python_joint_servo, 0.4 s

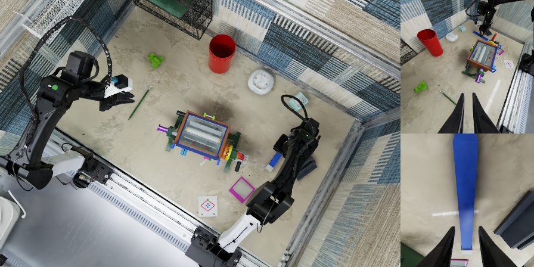R joints -4 137 118 -71 0 1, 464 -339 30, -1 0 -100, -10 -99 0, 42. L joints 6 73 80 -69 45 47, 284 216 295, 40 -66 -63, -81 -58 9, 13. Camera 163 -126 1189, 16 9 -98, 53 -85 0
right.servo_j([-0.075, 2.398, 2.063, -1.235, 0.002, 0.025])
right.gripper.move(0.042)
left.servo_j([0.109, 1.277, 1.404, -1.205, 0.787, 0.817])
left.gripper.move(0.013)

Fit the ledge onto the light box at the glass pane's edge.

right.servo_j([-0.076, 2.406, 2.023, -1.193, 0.000, 0.022])
right.gripper.move(0.043)
left.servo_j([0.109, 1.277, 1.404, -1.204, 0.787, 0.817])
left.gripper.move(0.012)
